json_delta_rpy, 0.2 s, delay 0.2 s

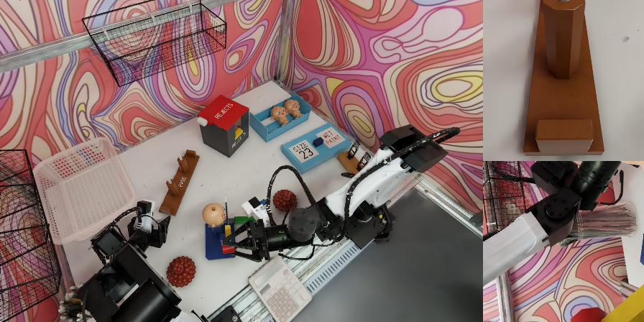R 116 139 200, 47 87 -13, -14 -7 -99, 55. L 368 257 51, 57 -68 -46, -76 -65 1, 58. Camera -49 218 805, 48 -33 -81, -59 -81 -1

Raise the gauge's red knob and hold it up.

{"right": {"position": {"x": -3.9, "y": 1.2, "z": -15.1}, "rotation": {"roll": -0.6, "pitch": -2.9, "yaw": 0.4}, "grip": 0.60}, "left": {"grip": 0.63}}
